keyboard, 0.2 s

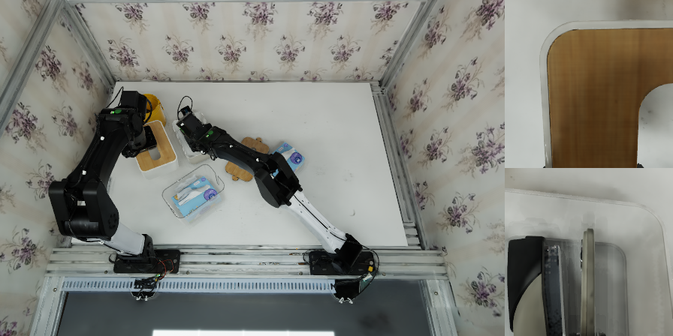R -202 920 620, -25 71 65, 87 -14 48, 9. L -366 810 490, -24 94 24, 88 11 46, 44. Camera 965, 0 89 46, 100 1 0

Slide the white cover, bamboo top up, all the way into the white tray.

R> d1 s2 x9 L> x44
